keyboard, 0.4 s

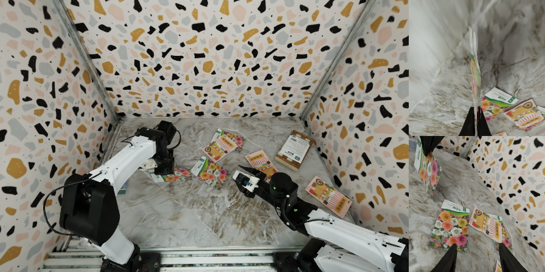R 139 621 333, -65 28 71, 49 -56 67, 49. L -137 665 367, 8 99 9, -5 -9 99, 4. Camera 795, 1 77 64, 100 -1 0

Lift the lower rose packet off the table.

L> d35 r18 w11 i7 e10 l8 x3
